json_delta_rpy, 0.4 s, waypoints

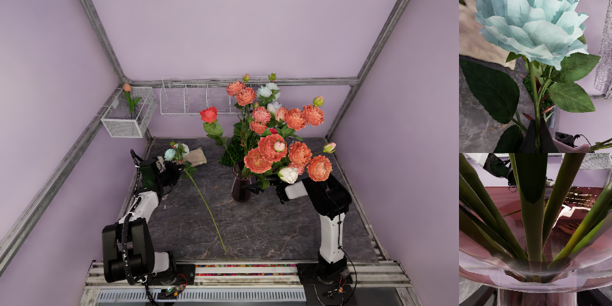R 349 -1 135, -3 100 0, 100 3 -2, 76. L 400 284 170, 80 -45 -40, 22 -40 89, 3. Camera -121 60 878, 65 0 -76, 0 -100 -1

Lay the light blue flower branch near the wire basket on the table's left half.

{"right": {"position": {"x": 0.2, "y": 0.1, "z": 0.0}, "rotation": {"roll": 0.0, "pitch": 0.0, "yaw": -0.1}, "grip": 0.37}, "left": {"position": {"x": 28.9, "y": 52.0, "z": -37.7}, "rotation": {"roll": 6.8, "pitch": 4.5, "yaw": 2.7}, "grip": 0.00}}
